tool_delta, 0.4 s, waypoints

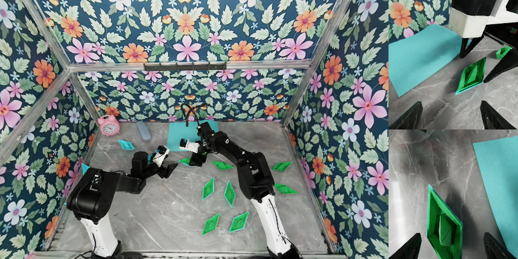R -35 859 541, -54 83 12, 23 1 97, 75. L -141 831 508, 67 39 63, 70 -4 -71, 74. Camera 910, -2 76 65, 100 3 0

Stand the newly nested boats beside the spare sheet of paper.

R500501516502503498501 L520476478514506498501
